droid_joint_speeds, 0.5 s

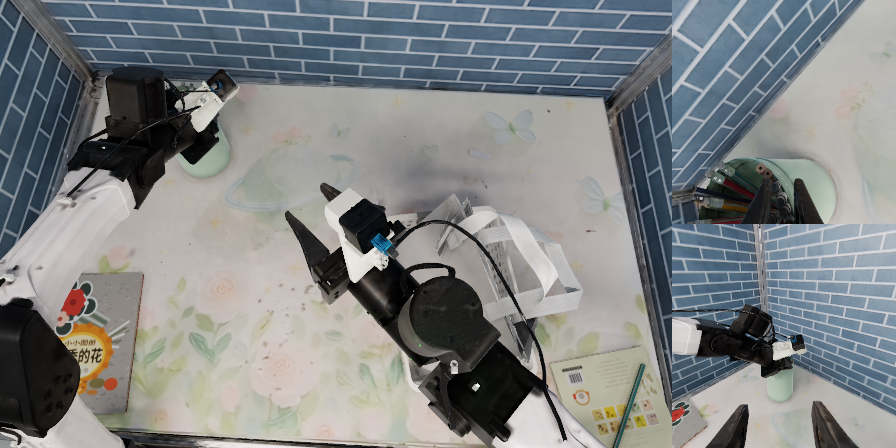R joints 49 80 60 19 3 0, 322 31 362, 72 69 0, 69 -72 0, 45. L joints -4 115 91 -15 7 42, 561 234 176, 76 -20 -62, -56 -68 -47, 16. Camera 147 -1 796, 34 1 -94, 6 -100 1

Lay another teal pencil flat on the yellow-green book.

[0.00, 0.00, 0.00, 0.00, 0.00, 0.00, 0.50, 0.00, -0.01, 0.01, -0.01, 0.00, 0.00, 1.00]
